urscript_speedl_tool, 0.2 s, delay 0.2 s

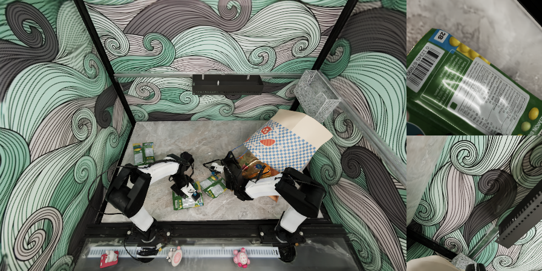R 146 716 495, 9 11 99, -52 -84 14, 3. L -82 839 325, 20 95 -23, -71 -3 -71, 29. Camera 887, 0 76 65, 100 0 0

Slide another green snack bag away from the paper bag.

speedl(in_tool([0.001, 0.001, 0.001, 0.00, 0.00, 0.00]), a=5) # right
rq_move(255) # right
speedl(in_tool([-0.007, 0.001, 0.023, 0.00, 0.00, 0.00]), a=5) # left
rq_move(175) # left
